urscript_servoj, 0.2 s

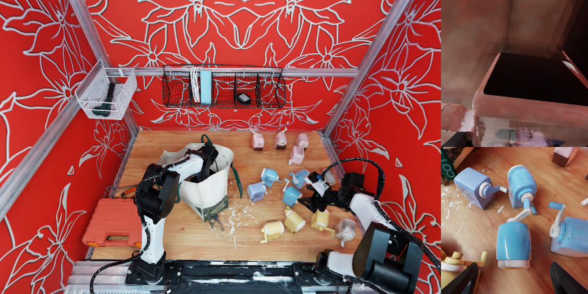R joints -23 74 40 -37 -45 -63, 274 -290 110, 50 57 -65, 75 -66 -1, 78. L joints -23 115 80 -48 -3 108, 361 142 29, 12 0 -99, -74 67 -9, 77. Camera -135 67 880, 65 0 -76, 0 -100 0
servoj([-0.4070, 1.2952, 0.7043, -0.6499, -0.7941, -1.1041]) # right
rq_move(39) # right
servoj([-0.4075, 2.0044, 1.3966, -0.8411, -0.0484, 1.8875]) # left
rq_move(41) # left

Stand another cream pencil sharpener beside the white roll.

servoj([-0.3773, 1.2916, 0.7183, -0.6535, -0.7820, -1.0749]) # right
rq_move(36) # right
servoj([-0.3850, 1.9882, 1.4360, -0.8935, -0.0443, 1.9072]) # left
rq_move(154) # left
